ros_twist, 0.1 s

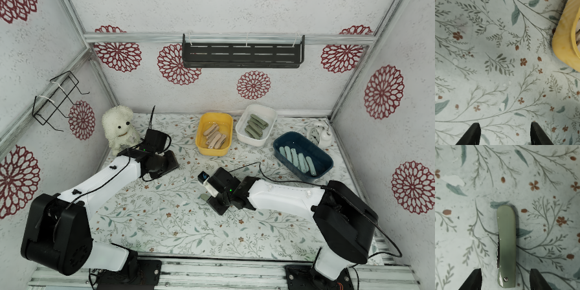R 234 32 55, 29 38 -88, 79 -61 -1, 46. L 342 208 115, 49 -14 -86, 34 -88 33, 45. Camera -102 6 792, 63 3 -77, 3 -100 -1

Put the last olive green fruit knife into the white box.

right_twist: {linear: {x: 0.003, y: 0.000, z: -0.001}, angular: {x: 0.00, y: 0.00, z: 0.00}}
right_gripper: {position: 0.046}
left_twist: {linear: {x: -0.002, y: 0.005, z: 0.008}, angular: {x: -0.02, y: -0.02, z: -0.03}}
left_gripper: {position: 0.046}
